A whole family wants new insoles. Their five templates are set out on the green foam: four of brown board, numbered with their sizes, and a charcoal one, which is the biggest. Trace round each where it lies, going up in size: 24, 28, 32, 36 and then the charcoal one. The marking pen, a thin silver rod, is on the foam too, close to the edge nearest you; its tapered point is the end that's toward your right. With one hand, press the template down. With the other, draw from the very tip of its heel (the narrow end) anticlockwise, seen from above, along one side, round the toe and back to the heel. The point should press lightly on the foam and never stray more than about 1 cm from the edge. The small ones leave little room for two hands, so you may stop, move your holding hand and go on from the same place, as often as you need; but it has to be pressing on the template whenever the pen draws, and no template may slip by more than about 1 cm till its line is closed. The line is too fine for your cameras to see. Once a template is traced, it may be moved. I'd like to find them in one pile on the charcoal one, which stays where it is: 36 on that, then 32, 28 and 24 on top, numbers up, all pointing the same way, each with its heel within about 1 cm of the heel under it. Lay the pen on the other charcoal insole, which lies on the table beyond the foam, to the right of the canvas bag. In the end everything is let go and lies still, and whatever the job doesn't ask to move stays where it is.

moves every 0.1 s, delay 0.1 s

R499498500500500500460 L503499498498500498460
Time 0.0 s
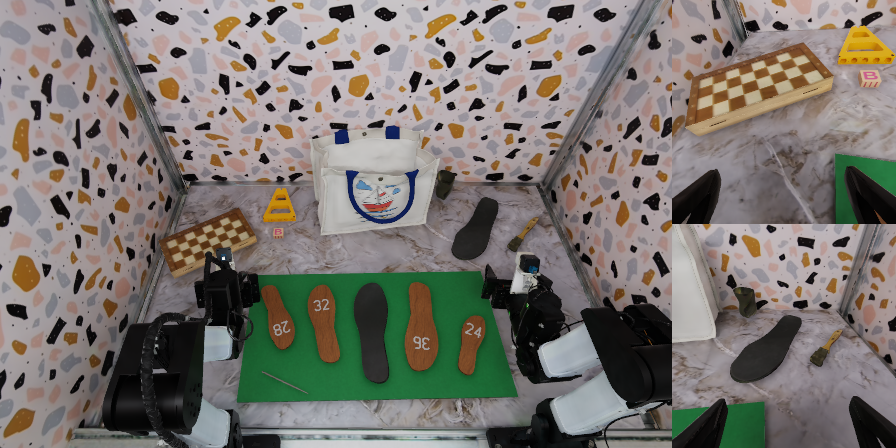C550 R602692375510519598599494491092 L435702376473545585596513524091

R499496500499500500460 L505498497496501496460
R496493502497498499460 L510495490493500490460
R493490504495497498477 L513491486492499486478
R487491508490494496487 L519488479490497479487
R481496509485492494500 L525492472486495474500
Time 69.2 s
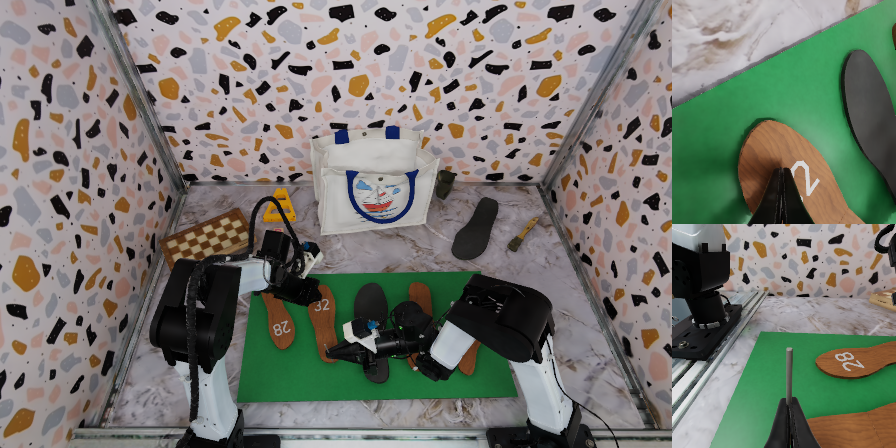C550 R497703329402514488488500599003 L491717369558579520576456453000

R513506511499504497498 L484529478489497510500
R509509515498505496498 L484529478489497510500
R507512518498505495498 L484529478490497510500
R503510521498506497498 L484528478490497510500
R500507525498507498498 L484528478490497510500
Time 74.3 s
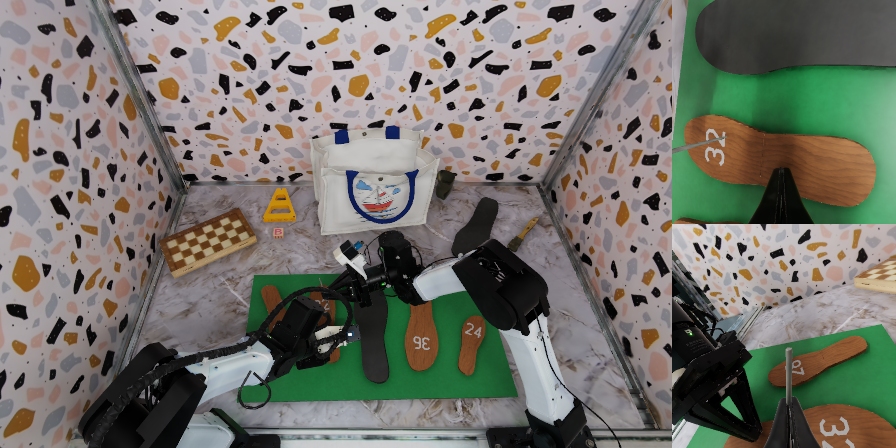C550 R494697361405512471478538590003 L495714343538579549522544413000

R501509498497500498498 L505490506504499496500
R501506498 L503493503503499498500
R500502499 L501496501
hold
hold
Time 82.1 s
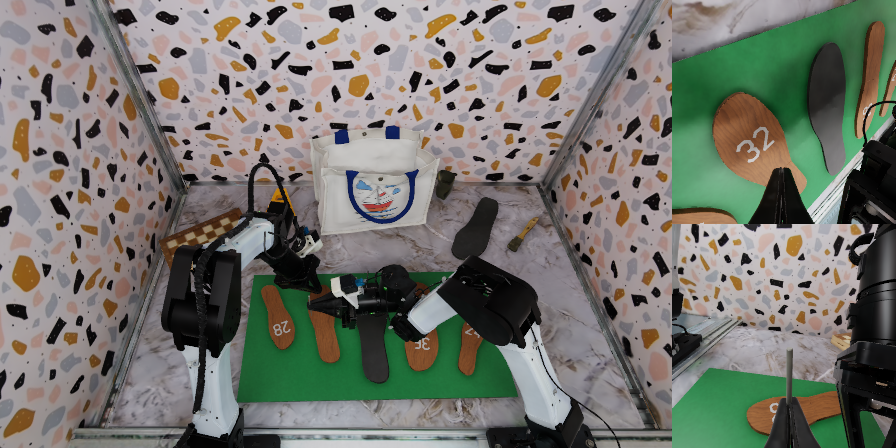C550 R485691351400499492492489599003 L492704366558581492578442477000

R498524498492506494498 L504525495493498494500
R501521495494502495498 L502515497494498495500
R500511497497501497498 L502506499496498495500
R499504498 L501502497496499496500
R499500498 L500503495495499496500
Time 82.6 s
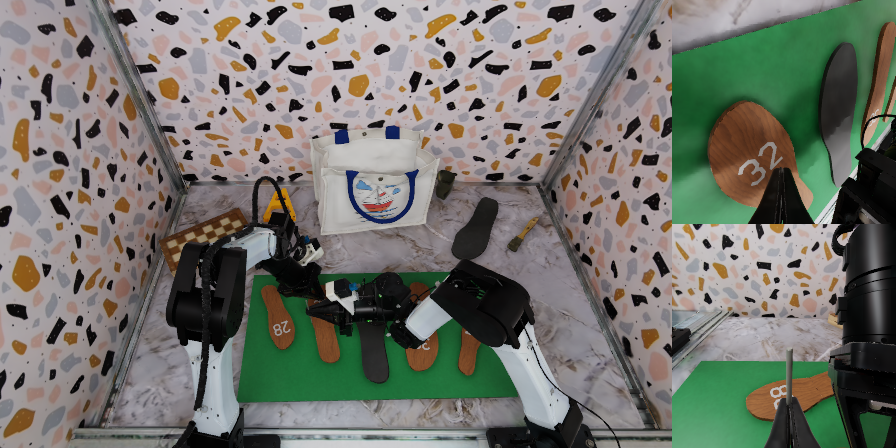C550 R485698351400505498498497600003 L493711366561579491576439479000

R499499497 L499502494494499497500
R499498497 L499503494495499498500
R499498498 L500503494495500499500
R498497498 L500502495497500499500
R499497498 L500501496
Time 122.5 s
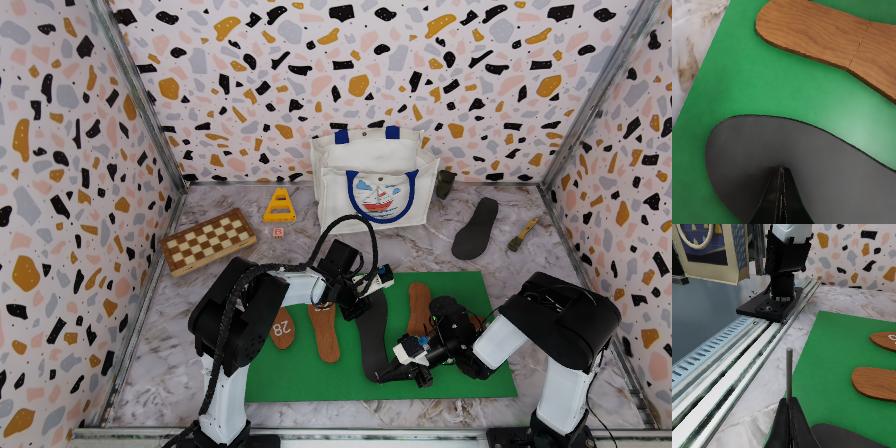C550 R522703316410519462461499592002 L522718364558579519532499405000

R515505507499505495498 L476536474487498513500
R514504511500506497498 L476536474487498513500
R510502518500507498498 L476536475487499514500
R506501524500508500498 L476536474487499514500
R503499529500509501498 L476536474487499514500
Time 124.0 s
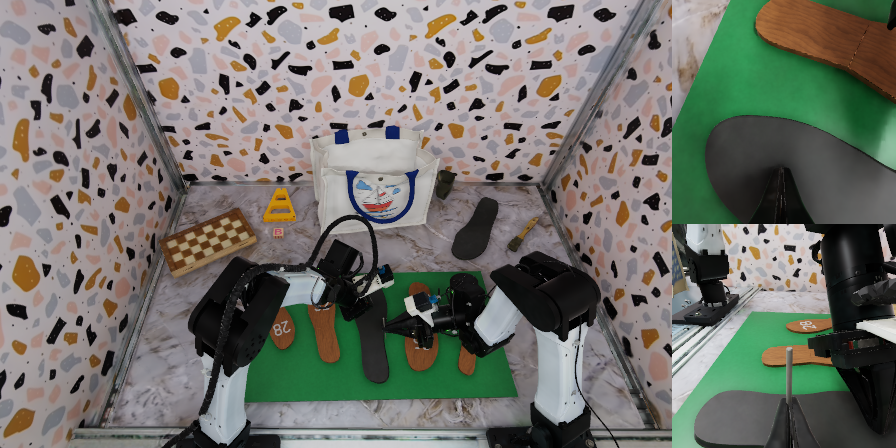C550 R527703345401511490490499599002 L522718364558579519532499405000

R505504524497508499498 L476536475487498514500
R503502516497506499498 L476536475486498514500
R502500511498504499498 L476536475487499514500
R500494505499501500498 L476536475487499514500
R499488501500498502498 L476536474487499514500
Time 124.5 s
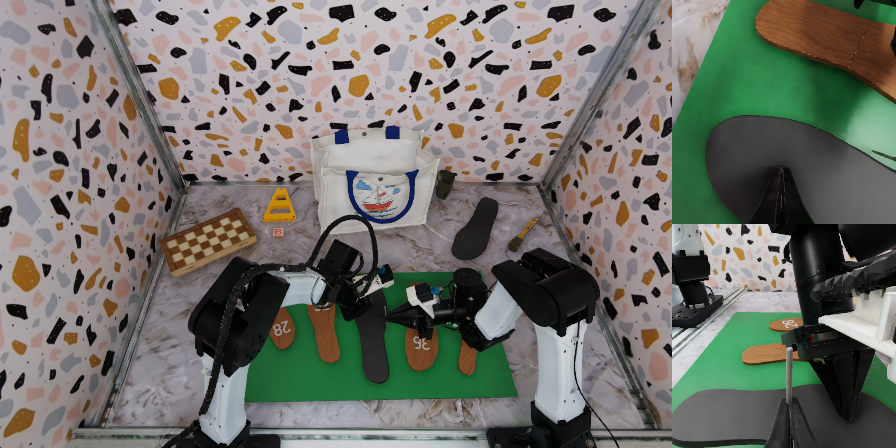C550 R528703350401511495494499600002 L522718364558579519532499405000

R500482500499499501498 L494506493496500504500
R501477499498499501498 L512476511506502494500
R501474496500498501498 L514468513507502493500
R501478493500497501498 L514463514508502492500
R509485486498495500498 L511459510508503493500
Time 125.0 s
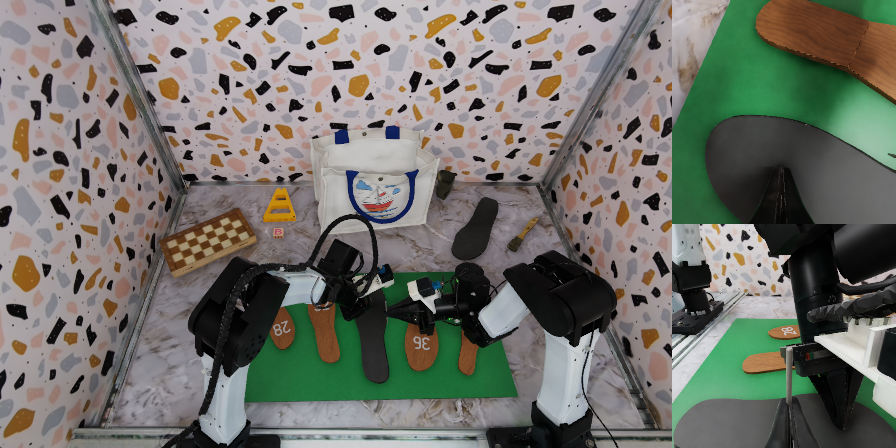C550 R528697350401511495495498600002 L522717365558579519532499405000

R516489481497494500498 L509456504507503494500
R520485483499493500498 L502452492506506498500
R520481487501493500498 L496452483504508501500
R518480490502493500498 L489461473502510507500
R517482491502494499498 L484472466500512511500
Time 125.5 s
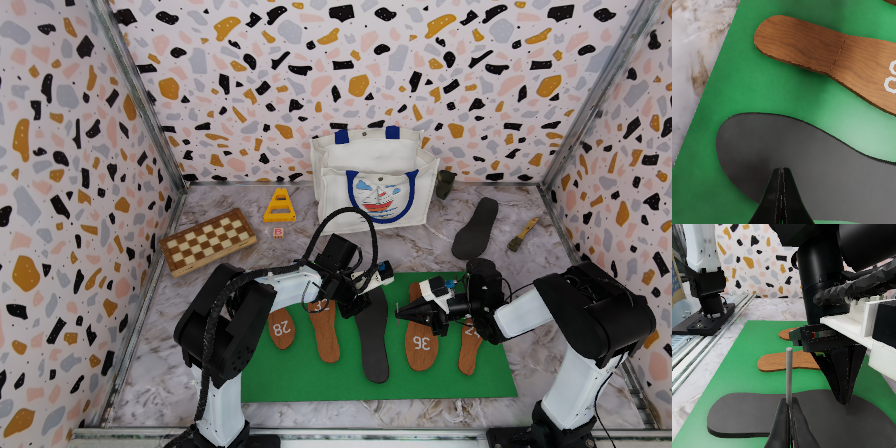C550 R535691346401512491491498600002 L519709361557580518529501404000

R514484495501495500498 L483482465500513514500
R512484497500496500498 L484486465501514514500
R508489500498498501498 L488487467505514512500
R504491503496500501498 L491486469510515510500
R498490506495501502498 L498485474514514506500
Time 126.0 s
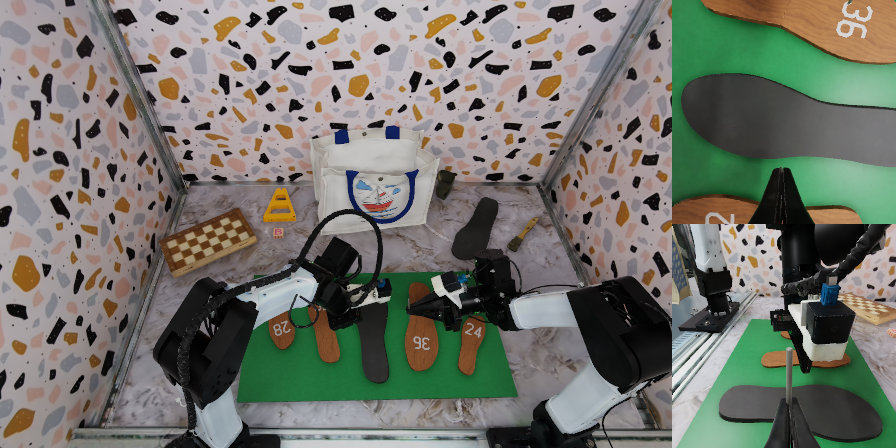C550 R539688346402515490490498599002 L513708350543589511518503402000

R493487510495503504498 L506484481517513502500
R487486512494505505498 L514482488521511497500
R483490512492507505498 L522480493524510493500
R478493511488507506498 L528477495528511489500
R477494513487509507498 L533474496530511487500
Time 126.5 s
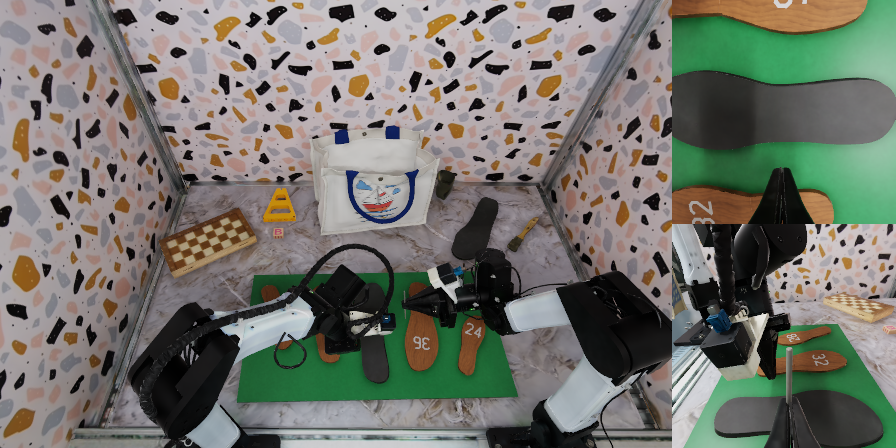C550 R536687349401511494495507600002 L512709339539590519503519402000

R476495516486510507498 L533477495527510486500
R476496517487510507498 L532480496523508486500
R478502517487509504498 L530489493516506487500
R479509518487509502498 L529496488512506488500
R490516515488508499498 L525495491508505490500
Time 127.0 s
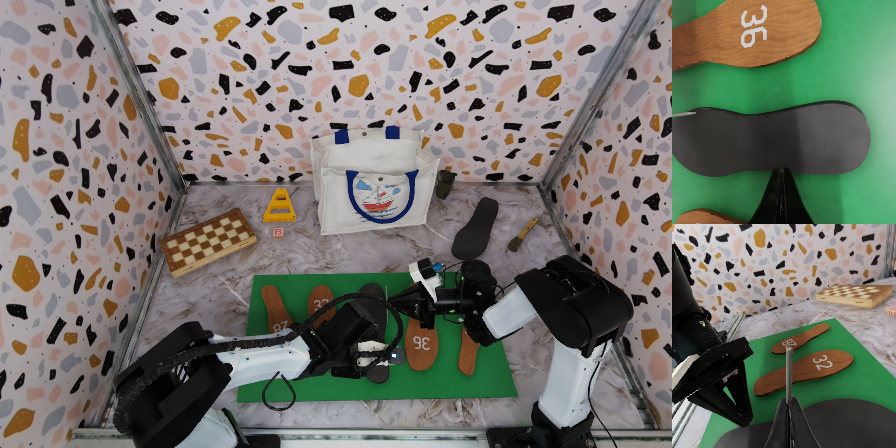C550 R527691353400508502504527596002 L518712331547582532492539408000

R500523510488507497498 L520495495505503491500
R505519506490506497498 L517489502504501492500
R505516503492504498498 L515487503504501492500
R504510502495503499498 L514486503503502493500
R503506503497502499498 L513487502503502493500
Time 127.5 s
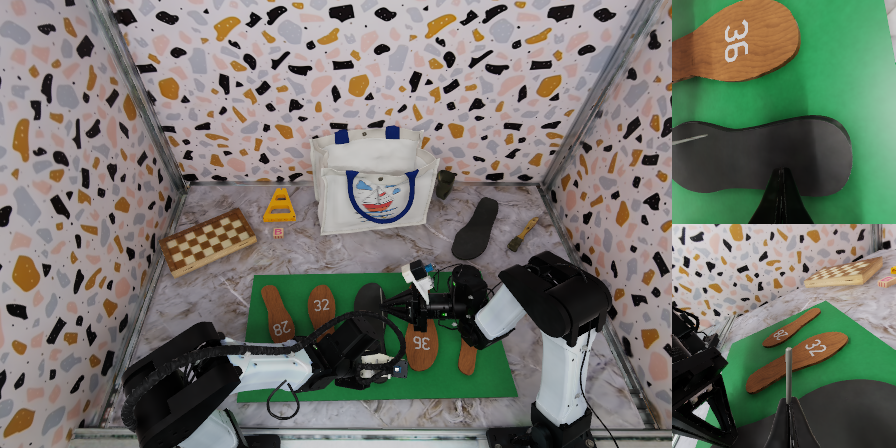C550 R526699354401512506511539591002 L520715329550580533491543410000

R502502503 L513487501503502494500
R501500503 L512487501502502494500
R501499503 L511488500502502495500
R501499503 L509490501501501496500
R501499503 L508491500501501496500
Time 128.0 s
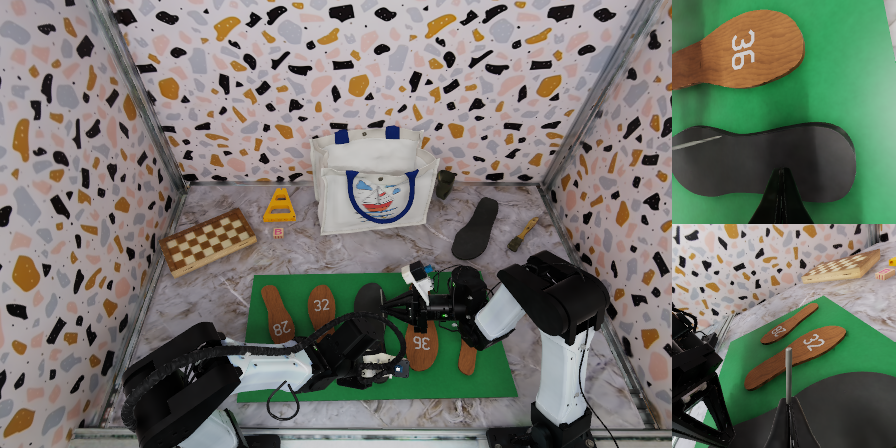C550 R527700354401514507512541590002 L522714329552578534492545411000

R501498502 L506492501501501497500
L505492501
L504493501
L503495501
L501497501
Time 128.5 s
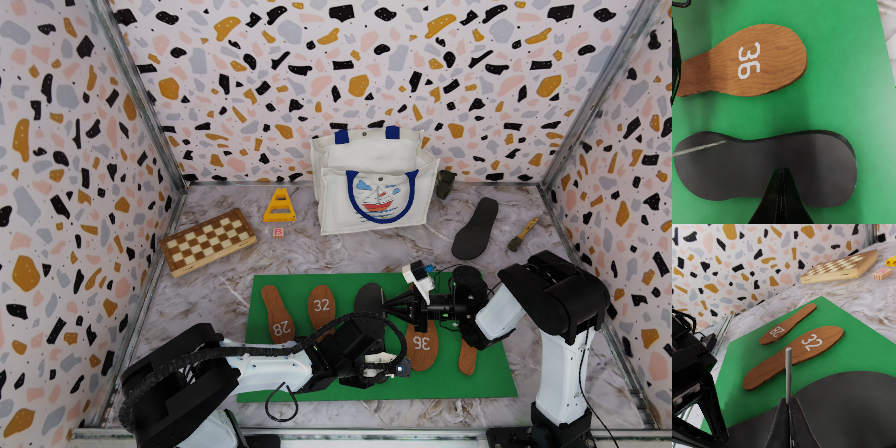C550 R527700355401514507512541590002 L523712329554577534492545411000

hold
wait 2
R500500501500501501498 L497506499499499501500
R500502501 L496511498498499502500
R501504501 L494515497498499503500
R501508500498501499498 L493519496498499504500
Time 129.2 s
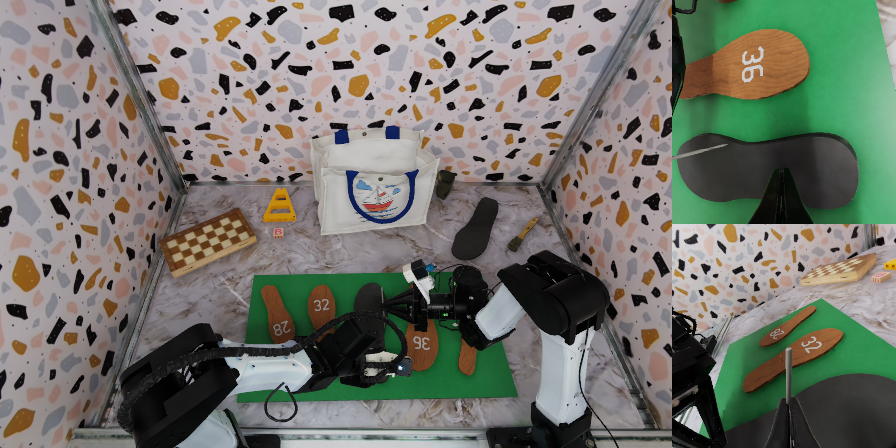C550 R527700355401513508512541590002 L524711330555576534492546411000

R502509500 L491523495497500505500
R502509499497501499498 L488526493496500506500
R502511499497501499498 L481530489494499510500
R502511499497501499498 L475534485493500512500
R502510498497501499498 L470537482491499515500
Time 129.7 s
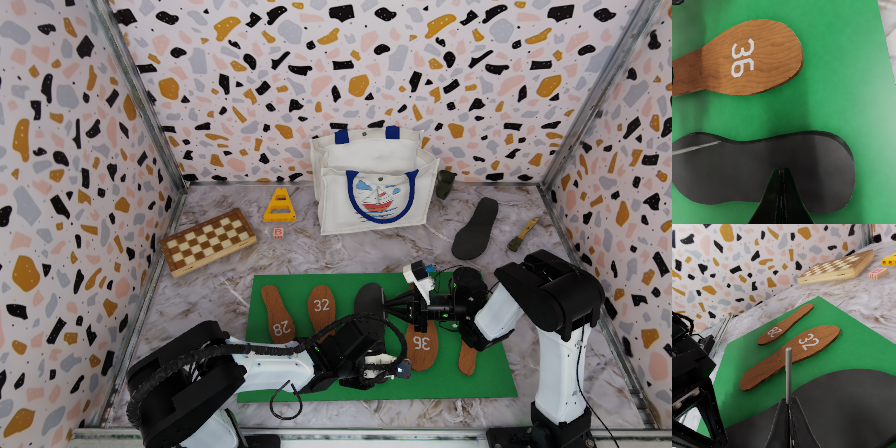C550 R527702355401513509514542590002 L523714329553578533491544411000

R502510498497501499498 L465541479489500517500
R504514498496502497498 L466538480490500517500
R505520498494503495498 L465537479490500517500
R506516506495505496498 L466537479490500516500
R505512515498506497498 L466536480490500516500
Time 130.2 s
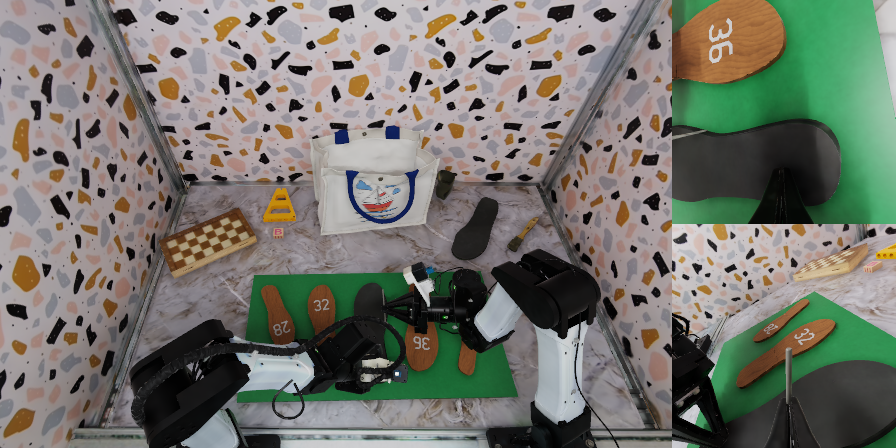C550 R528704356402515511516544588002 L520717327550581531490541409000

R507509521498507498498 L467536480490500516500
R508507525499507498498 L467536480490500516500
R510508528498508498498 L467536480490500516500
R510508529497508498498 L467535480490500516500
R508509530497508498498 L467535480491500516500
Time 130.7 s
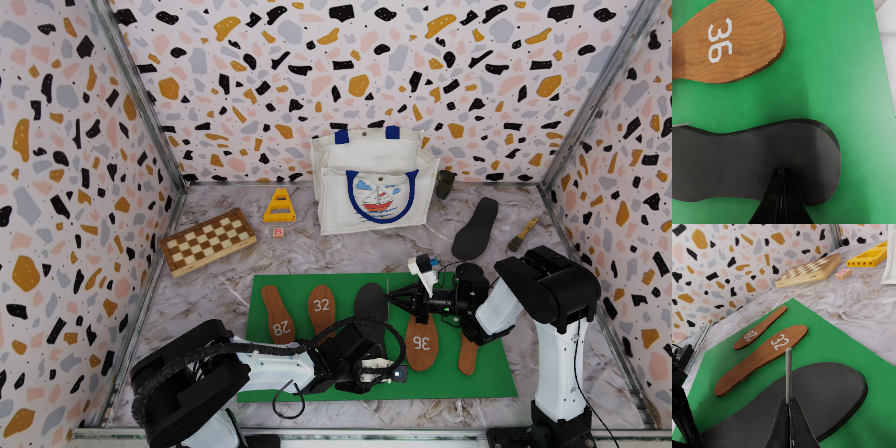C550 R531705365403515520525544586002 L520718327550581531490541409000

R506509531496507498498 L467534480491500516500
R503510531496507498498 L467534480491500516500
R501510531495506498498 L467534480491500516500
R498511529495505498498 L467534480491500516500
R495511529495504499498 L467534480491499516500
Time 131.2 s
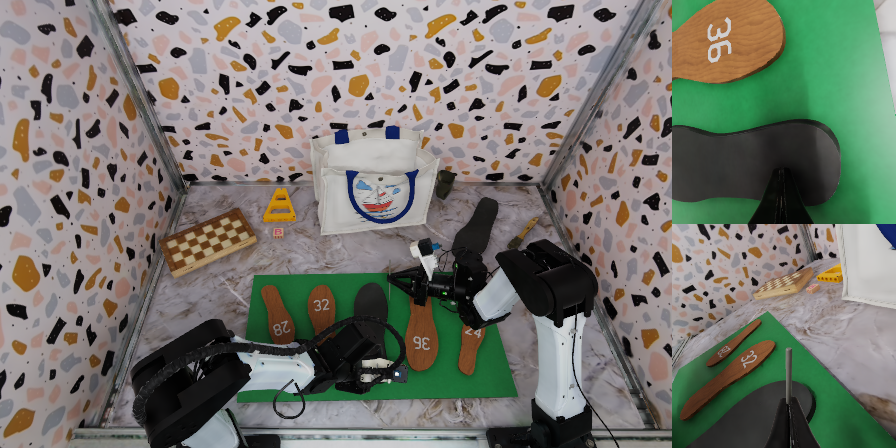C550 R533705378406516529533543584002 L520718327550581531490541409000

R492511525495503499498 L467534480491500516500
R490511521495502499498 L467534480490500516500
R487511515495500498498 L467534480491500516500
R485511511495499498498 L467534480491500516500
R482512508495498498498 L467534480491500516500
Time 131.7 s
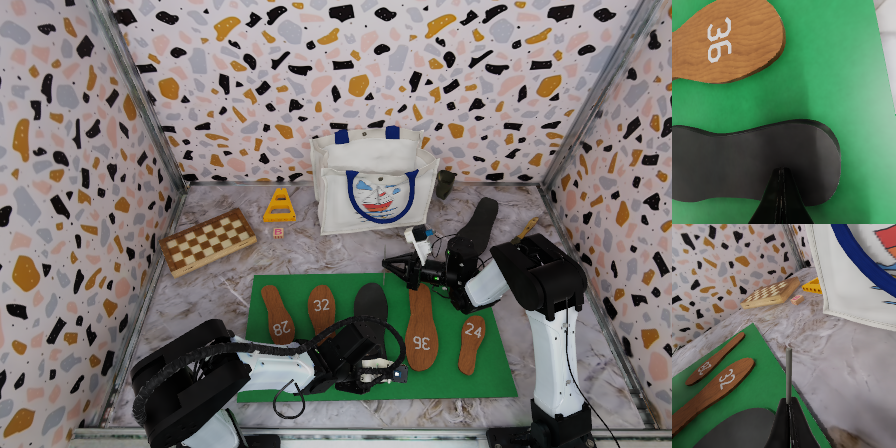C550 R531705388407515532536544583002 L520718327550581531490541409000

R480512504495497498498 L467534480490500516500
R478512501495496498498 L467534480490500516500
R477512498494495498498 L467534480491500516500
R476513494494495499498 L467534480491500516500
R475513491495494499498 L467534480490500516500
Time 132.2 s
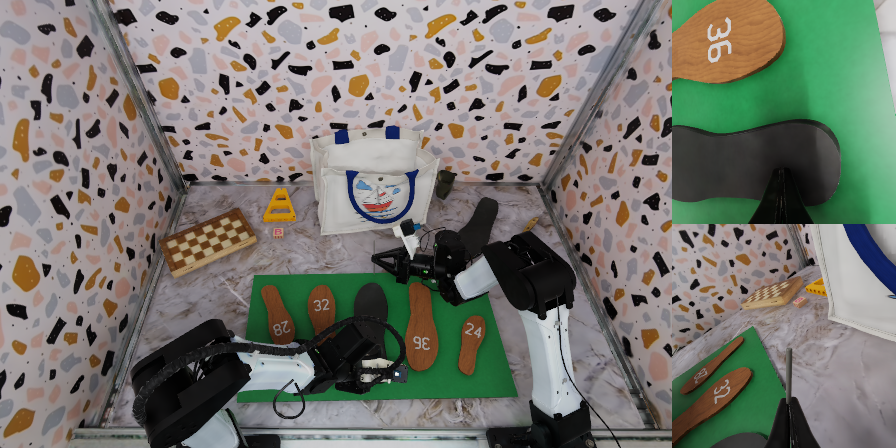C550 R524705391406516529533544583002 L520718327550581531490541409000

R475513487495494499498 L467534480490500516500
R475513484495493498498 L467534480491500516500
R476509478496492498498 L467534480491500516500
R478505474498492499498 L467534480491500516500
R479505470498491499498 L467534480490500516500
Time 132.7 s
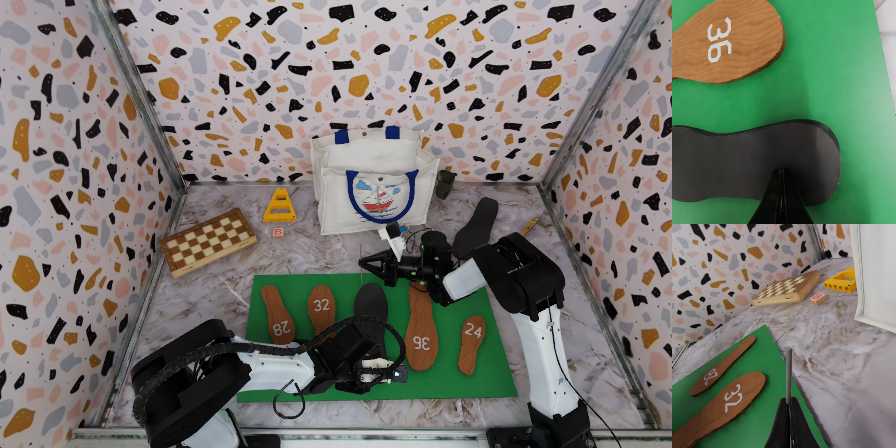C550 R515705387404516521526545585002 L520718327550581531490541409000

R481505466499490499498 L467534480490500516500
R483505462499490499498 L467534480491500516500
R484505457498489499498 L467534480491500516500
R487505454498488498498 L467534480491500516500
R489505453498488498498 L467534480490500516500
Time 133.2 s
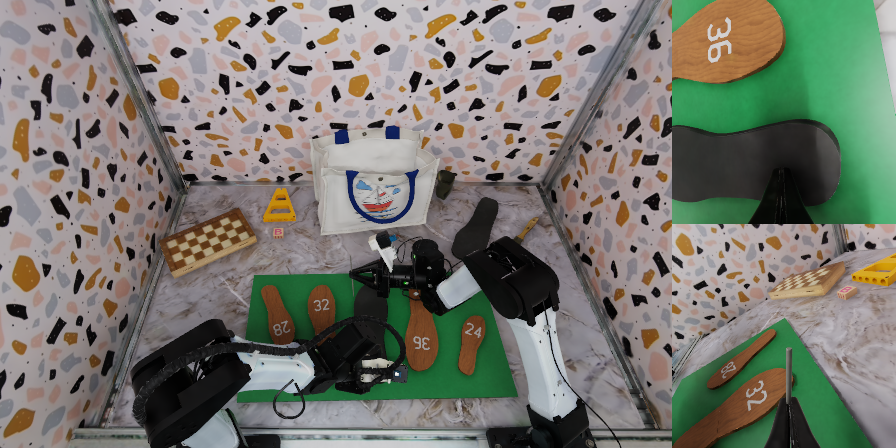C550 R509705378402515515520544587002 L520718327550581531490541409000

R493505453498489498498 L467534480490500516500
R496505454499489499498 L467534480491500516500
R499504454499489499498 L467534480491500516500
R501504454499489499498 L467534480490500516500
R503504454499489498498 L467534480490500516500
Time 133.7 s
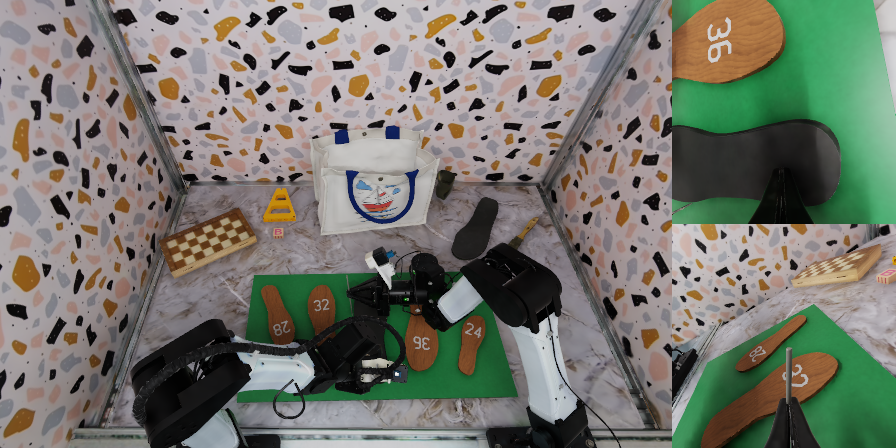C550 R508705365401514506512545589002 L520718327550581531490541409000

R505504454499489498498 L467534480490500516500
R504504455499489498498 L467534480490500516500
R503504455498489499498 L467534480490500516500
R501504458498489499498 L467534480490500516500
R500504461498490498498 L467534480491500516500
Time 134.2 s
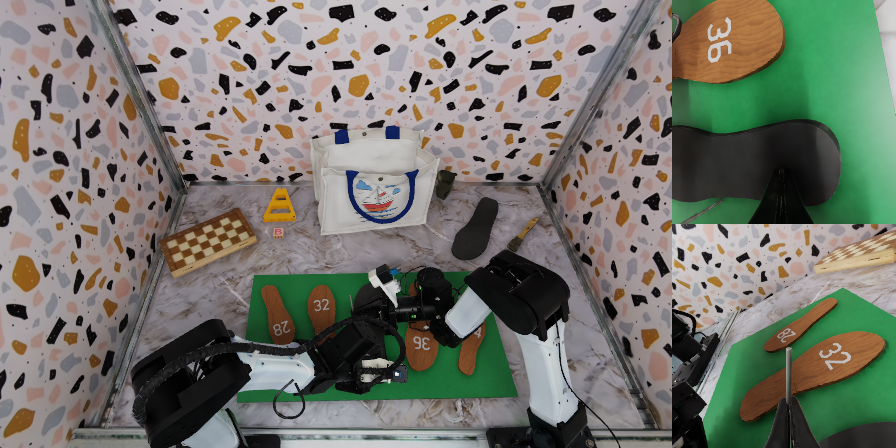C550 R510705350401515497504545589002 L520718327550581531490541409000

R499504466498491498498 L467534480490500516500
R498504470498492498498 L467534480490500516500
R499506477498493498498 L467534480491500516500
R500507482497494497498 L467534480490500516500
R499498488499495499498 L467534480490500516500
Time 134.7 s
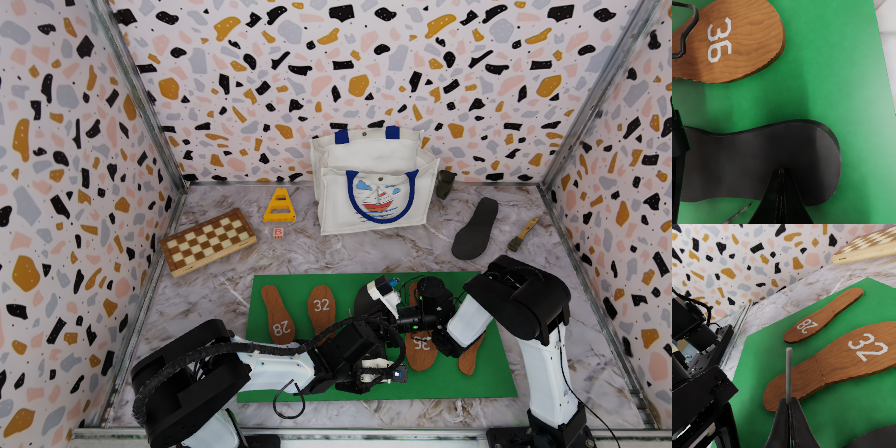C550 R510705344401515492500546589002 L520718327550581531490541409000

R497488491502496501498 L467534480491500516500
R498482491502496501498 L492506496498500503500
R499476492502497501498 L516478511506500491500
R501480493 L518471513507500490500
R503488494 L520465513508500489500
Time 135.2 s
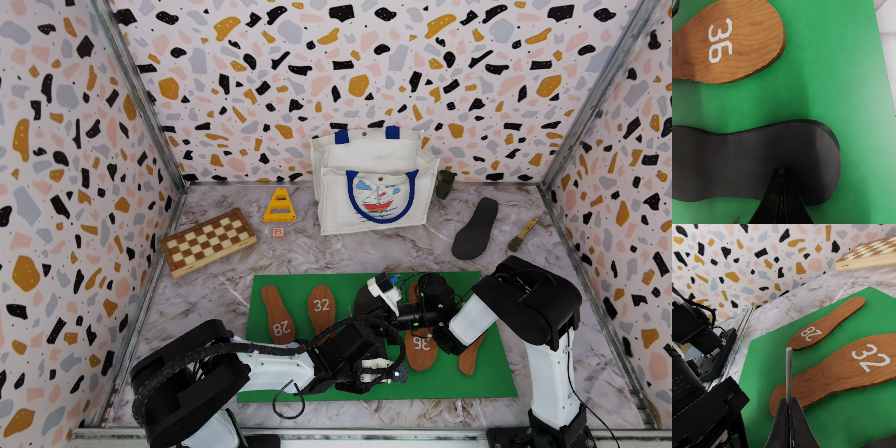C550 R509700345401514492499544590002 L521717328551580531490542410000

R503497494498498498498 L513474510505500492500
R502501493498498498498 L505487504502499497500
R501500493 L501495502
R501498494 L501496502
R500497494 L502495503
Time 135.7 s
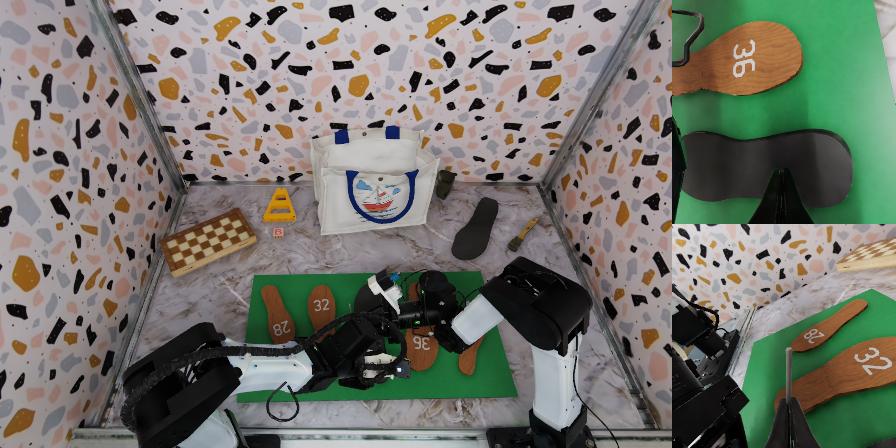C550 R510698344401515492499545589002 L523713329554578533491544411000

R500498494 L503494503
R500498495 L503494503
R501499496 L503494503
R501499497 L503494504
L503494503
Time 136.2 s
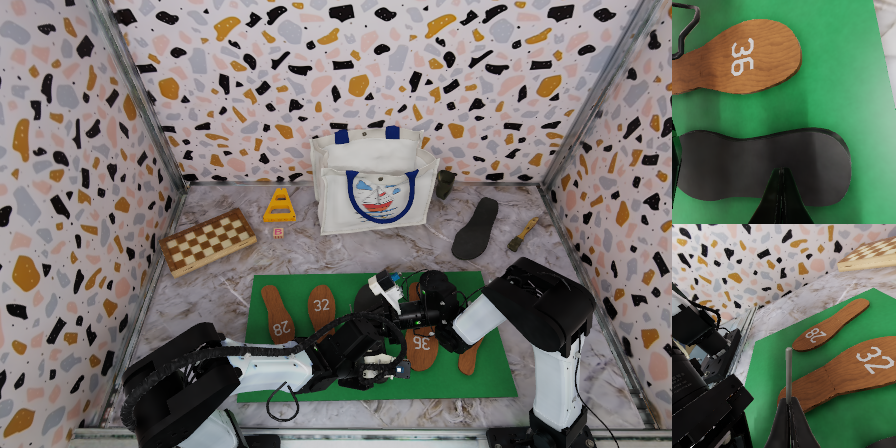C550 R510698343402515491499546589002 L522713329553578533492544410000

L503494503
L502495503
L501497502
hold
hold
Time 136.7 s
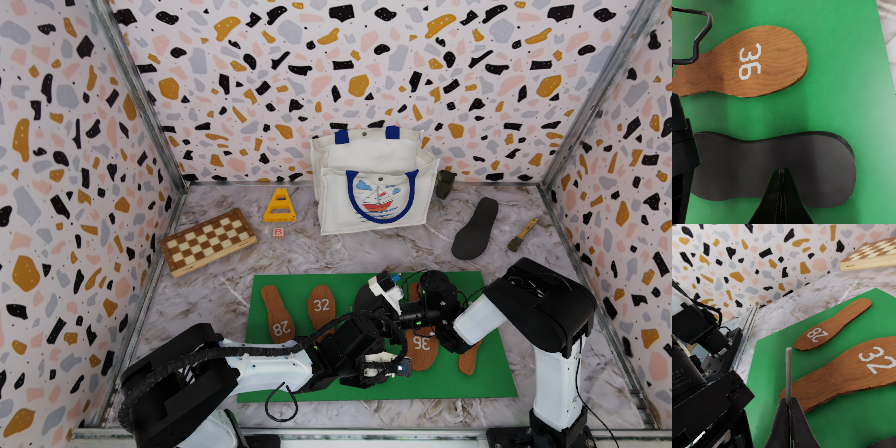C550 R510698343402515491498545589002 L523712329554577534493545411000

hold
R503495501504499502498 L495499498498502502500
R507490500507499504498 L490498496495503504500
R513483501513499506498 L483490495489503506500
R519476503518499507498 L478484496485502508500
R523476506525499507498 L471483497475501510500
R526480505529498507498 L466488494466501512500
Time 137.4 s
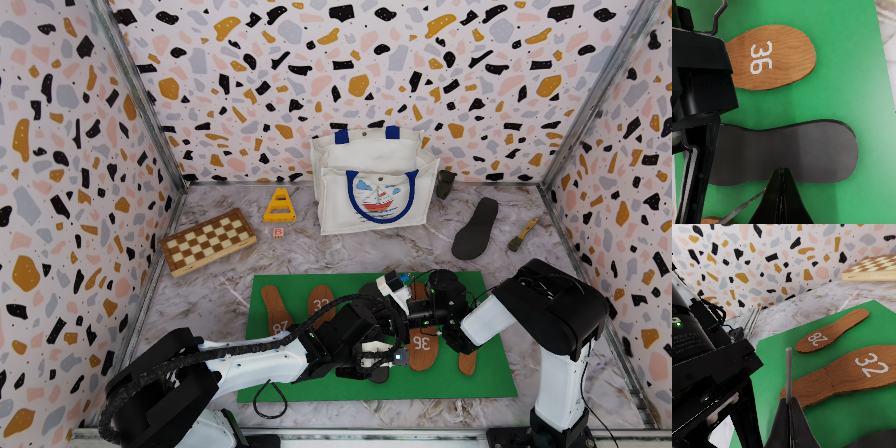C550 R514694343401512491496535593002 L520705331552580530493539408000

R527492504528497506498 L463489502459499510500
R527501503526496506498 L464490506453498507500
R511499502524494508498 L476498512449493505500
R495495500522493509498 L490504513447489503500
R478497501517493508498 L510517515452490498500
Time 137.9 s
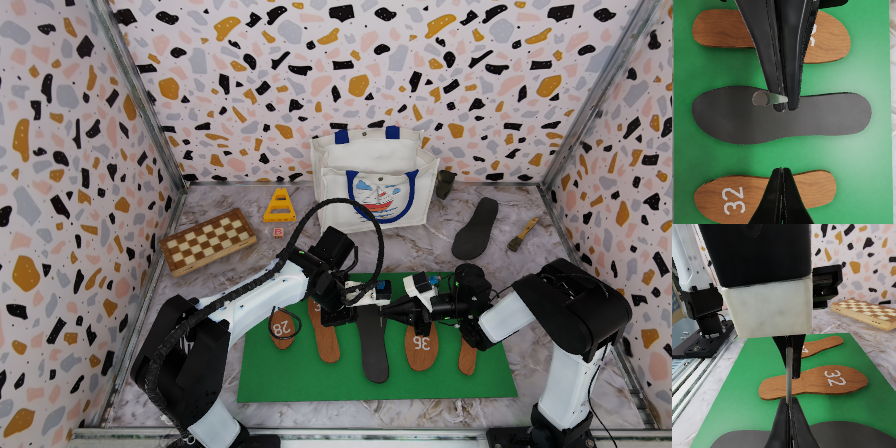C550 R524689346401506492492504600002 L512695347546589502505500400000

R468496503514494507498 L522526517457489494500
R465505503509494503498 L527530516469492491500
R467517504503496499498 L529531517479494489500
R480529494497495495498 L520531507485496491500
R490538484492495492498 L513532503488497494500
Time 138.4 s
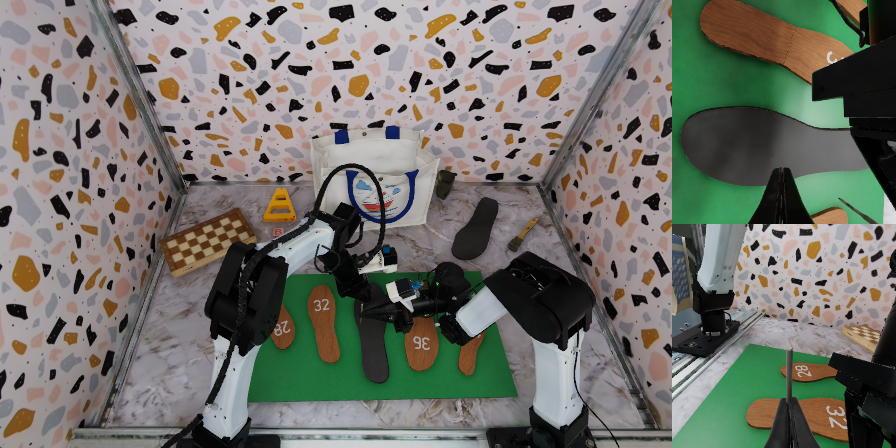C550 R513689345402502480480488597002 L521705360553582478514466407000

R498533484492496492498 L506524498490498496500
R500526488493498494498 L503516496492498497500
R500519493495499496498 L501509496493499497500
R500516496496500497498 L500507495493499497500
R500514496496500497498 L499507493493500498500
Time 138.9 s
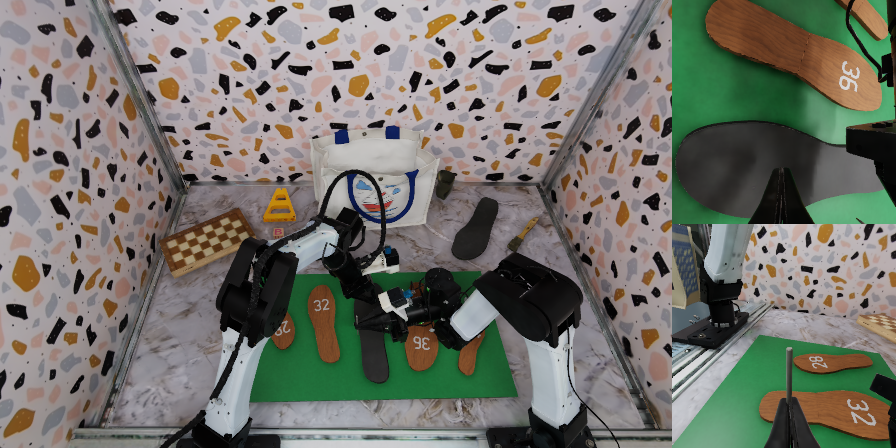C550 R511695341403506477477493597002 L523710362556580476515462409000

R499513497496500497498 L499508493493500498500
R499512497496500497498 L498508494494500499500
R499512498497500498498 L498507496495500500500
R499511499497500498498 L498504496497500500500
R500508500 L498501497
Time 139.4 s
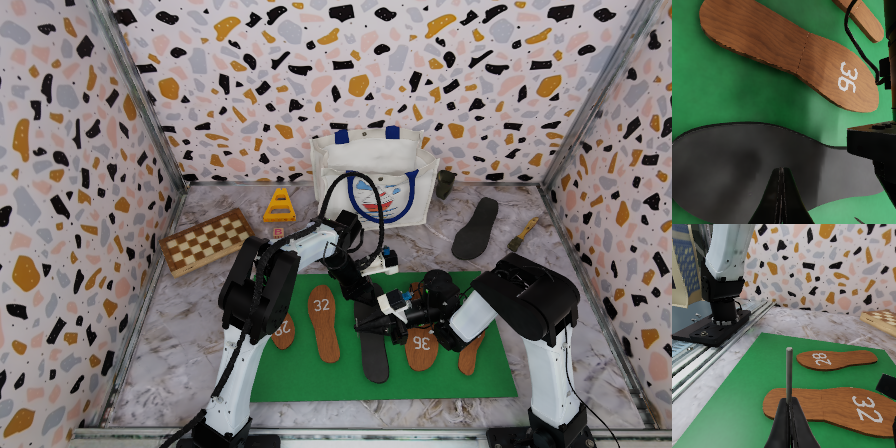C550 R511697340403507476476495597002 L524712361557577473515457411000

L499499498
L499499498
L499500498
hold
hold
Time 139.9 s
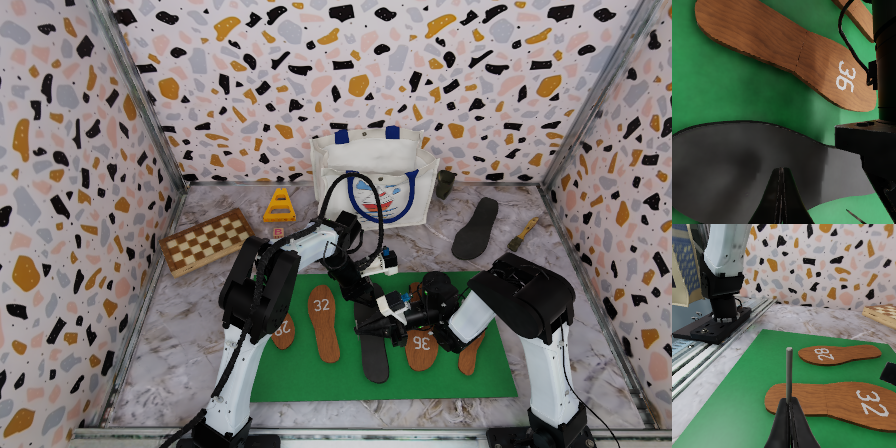C550 R511698340403507476476497597002 L523712361557577472515456411000

hold
R499500500 L498504499500500501500
R499501499500500500498 L497509498500500502500
R499503498 L496512499
R500505498499500499498 L496515500500500503500
R500506498 L496516502501500504500
R500506498499499499498 L495518502501500504500
R500507497 L492522501501500507500
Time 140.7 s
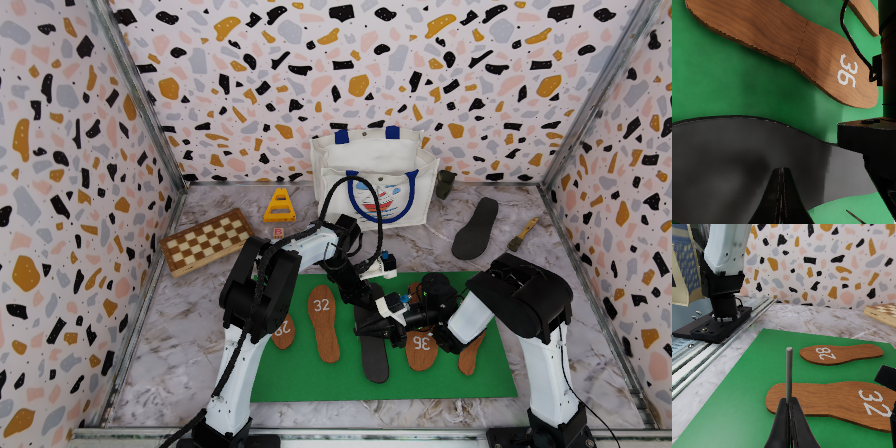C550 R511700339403508476476497597002 L523714359556577470515455412000

R500507496499499499498 L489525501501500508500
R500506496 L488526501501500510500
R501505496499499500498 L486527500501500510500
R502511495497499497498 L485527500501500511500
R503516494494500495498 L484529499501501512500
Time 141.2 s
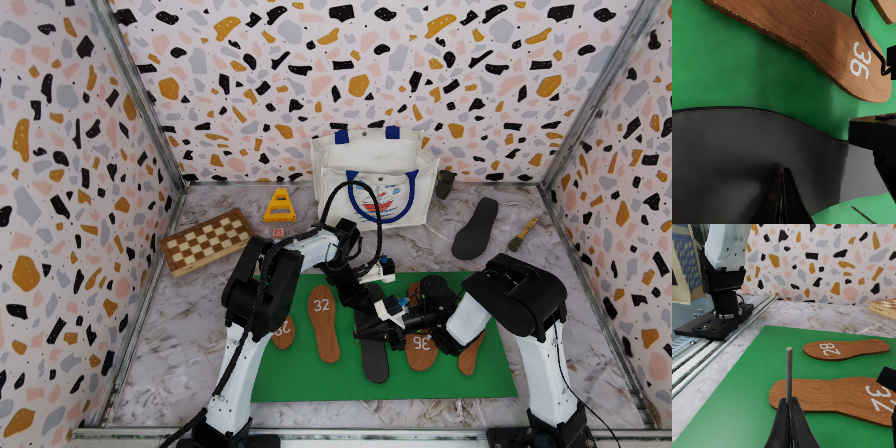C550 R511702339403508475475499597002 L521717359554578470517455412000

R503511488495498495498 L485528499501501511500
R503507483496495496498 L485528499501501511500
R503506475496494495498 L485528499501500511500
R503506469496492494498 L485528499500500511500
R503505463496490495498 L485528499500500511500
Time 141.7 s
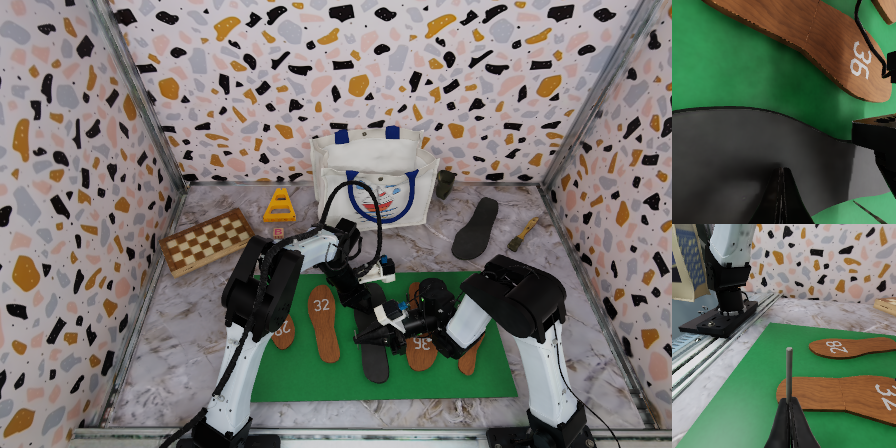C550 R511703335404510473473499596002 L521717359554578470516455412000

R504504462496490496498 L485527499501500511500
R506505463496490496498 L485527499501500511500
R508505464495490496498 L485527499500500511500
R509505470495492496498 L485527499500500511500
R510506474495493496498 L485527499500500511500
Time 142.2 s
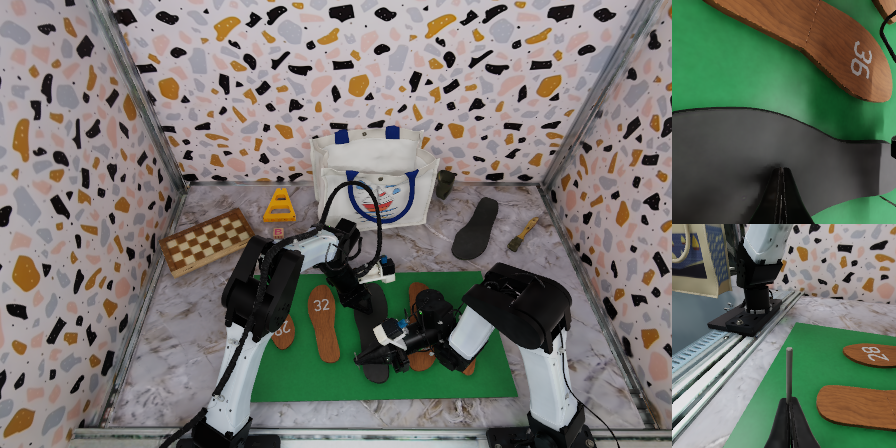C550 R511703323408512464463499593002 L521717359554578470516455412000

R511506479495494495498 L485527499500500511500
R512506481495495495498 L485527499500500511500
R514507484495496494498 L485527499500500511500
R515507486495497494498 L485527499500500511500
R515507488496498494498 L485527499500500511500
